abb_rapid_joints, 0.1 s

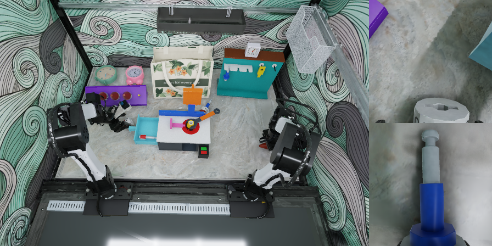R joints -23 90 43 -35 12 56, 226 -442 26, 5 -25 -97, -99 -16 -1, 44. L joints 14 102 51 -24 39 68, 344 285 42, 35 -56 -75, -85 -52 -1, 74. Camera -194 -12 931, 51 0 -86, 1 -100 1
T_ROB_R: MoveAbsJ [-23.1,89.7,42.7,-35.2,12.3,56.3], vmax, fine, tool0;
T_ROB_R: g_MoveTo 44.0;
T_ROB_L: MoveAbsJ [14.3,101.6,50.8,-24.0,38.7,68.0], vmax, fine, tool0;
T_ROB_L: g_MoveTo 74.3;

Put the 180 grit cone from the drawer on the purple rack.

T_ROB_R: g_MoveTo 0.0;
T_ROB_L: MoveAbsJ [19.8,107.9,45.1,-7.8,61.2,71.6], vmax, fine, tool0;
T_ROB_L: g_MoveTo 74.4;
